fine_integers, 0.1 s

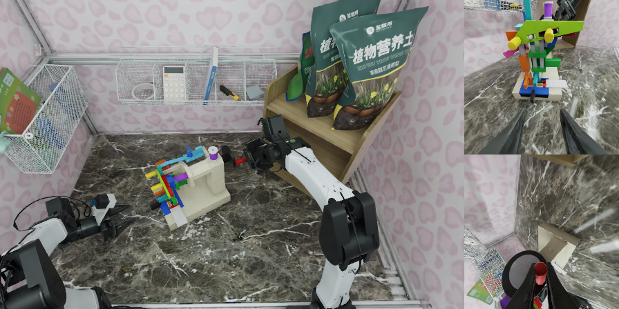R 435 -96 190, 44 53 -72, -65 -37 -67, 16. L 272 270 130, 51 -80 -30, -84 -54 -1, 49. Camera -122 -55 879, 64 0 -77, -1 -100 -1
43476,-9574,19028,-21193,11006,-2077,1564,27204,26959,12999,18933,-10497,13902,4932

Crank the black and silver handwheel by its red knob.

42806,-10157,17853,-21217,11275,-1705,900,27197,26939,13027,18900,-10489,13921,4988
